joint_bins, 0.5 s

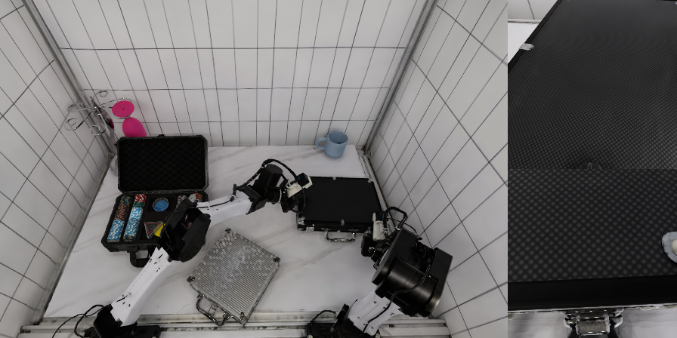R joints -40 93 24 21 -24 -24, 293 -462 14, 71 -8 -70, -11 -99 -1, 16. L joints -46 153 123 0 31 18, 423 -246 76, 16 -89 -42, -99 -16 -4, 0. Camera -126 -59 881, 65 -1 -76, -1 -100 -1

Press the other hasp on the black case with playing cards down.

129 128 128 128 128 129 48 128 128 128 128 128 128 0
